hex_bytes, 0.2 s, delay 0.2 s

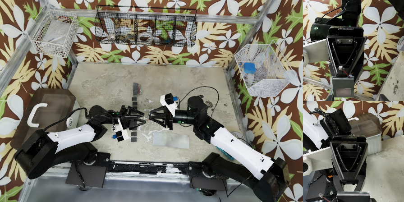R 15 632 317, -98 15 13, 16 25 95, 28. L -29 652 313, 98 -16 -9, 13 95 -28, 43. Camera 926, 1 85 52, 100 -2 0

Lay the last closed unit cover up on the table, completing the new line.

80887A86277C6DEA9BD6D7266426F08686FF82B865
